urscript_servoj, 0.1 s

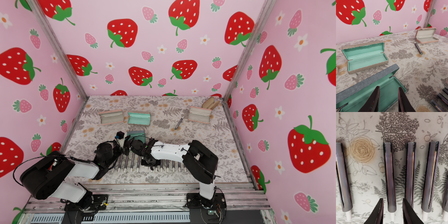R joints 62 105 69 -47 11 60, 195 -14 38, 22 2 -98, 0 -100 -2, 29. L joints -33 85 13 62 -1 0, 305 111 116, 83 -52 -19, -53 -85 1, 28. Camera -148 -78 893, 65 -3 -76, -2 -100 3
servoj([1.0819, 1.8277, 1.2045, -0.8244, 0.1870, 1.0507]) # right
rq_move(179) # right
servoj([-0.5791, 1.4844, 0.2195, 1.0784, -0.0153, 0.0006]) # left
rq_move(182) # left

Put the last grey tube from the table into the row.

servoj([1.0852, 1.6042, 1.1347, -0.8785, 0.1848, 1.0453]) # right
rq_move(180) # right
servoj([-0.6783, 1.5161, 0.4151, 0.8345, -0.1089, -0.0261]) # left
rq_move(180) # left
